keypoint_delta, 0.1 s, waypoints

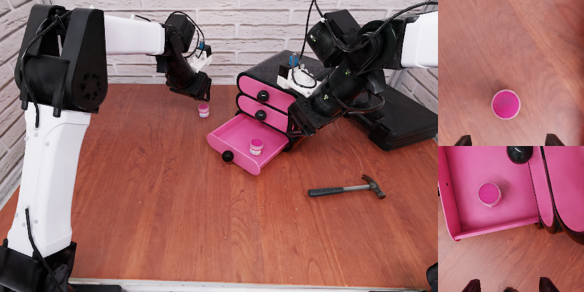R 171 352 439, -24 90 36, 82 -1 57, 44. L -65 411 663, 28 85 45, 85 0 -53, 56. Camera 502, -1 68 73, 100 1 0

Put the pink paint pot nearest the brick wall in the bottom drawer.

R501498498495499500502498506 L499501501499499502499499501
